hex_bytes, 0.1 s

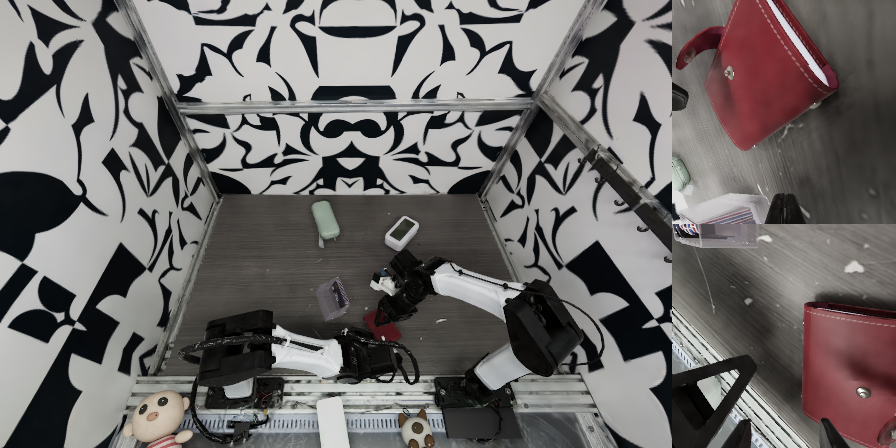R 134 817 293, -51 82 -26, 74 57 36, 38. L 72 851 258, 19 77 61, -22 64 -73, 0. Camera 896, 0 78 62, 100 0 0

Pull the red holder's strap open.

7FD81081680080080095C800800800800800800FFF
